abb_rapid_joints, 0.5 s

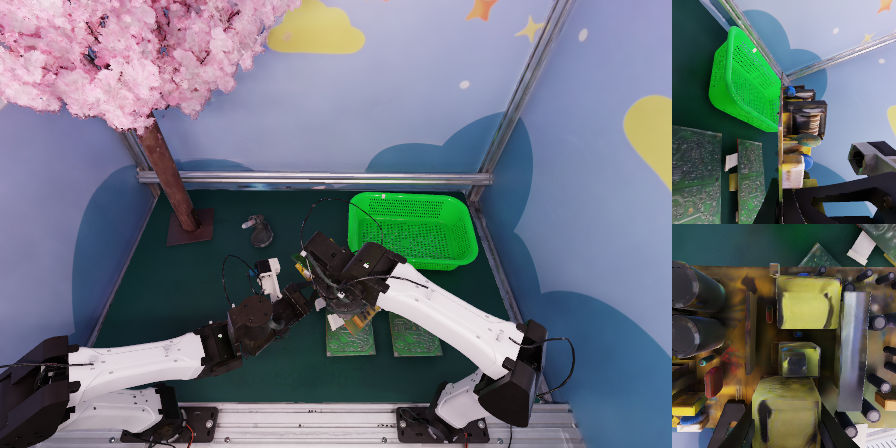R joints 56 84 88 -71 14 99, 214 -59 230, 39 16 -91, -64 -66 -39, 37. L joints -62 72 35 27 -21 -72, 235 -20 227, 75 -65 -16, -14 -39 91, 2. Camera -125 -54 879, 63 -1 -77, 0 -100 1
T_ROB_R: MoveAbsJ [55.9,83.7,87.8,-71.4,13.6,99.3], vmax, fine, tool0;
T_ROB_R: g_MoveTo 37.3;
T_ROB_L: MoveAbsJ [-62.3,72.2,34.9,26.8,-21.3,-72.3], vmax, fine, tool0;
T_ROB_L: g_MoveTo 2.5;

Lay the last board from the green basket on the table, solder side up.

T_ROB_R: MoveAbsJ [55.6,83.6,87.9,-71.3,12.8,98.8], vmax, fine, tool0;
T_ROB_R: g_MoveTo 0.0;
T_ROB_L: MoveAbsJ [-62.0,72.6,35.5,26.5,-20.9,-72.0], vmax, fine, tool0;
T_ROB_L: g_MoveTo 0.0;
